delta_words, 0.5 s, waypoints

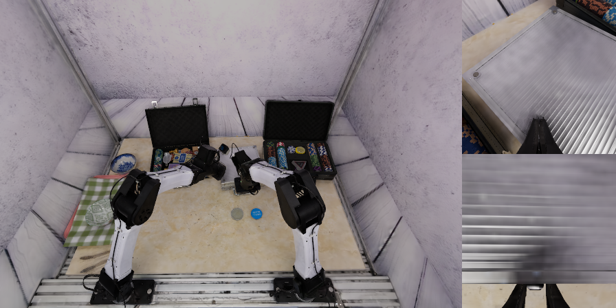R 64 846 520, -3 97 25, 99 -1 16, 18. L -37 806 619, 48 65 59, 77 1 -64, 0. Camera 884, 0 76 65, 100 0 0

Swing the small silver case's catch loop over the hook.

R up 13 near 1 tipnear 3 close 1 L left 6 down 27 near 11 tipnear 4 tipleft 3
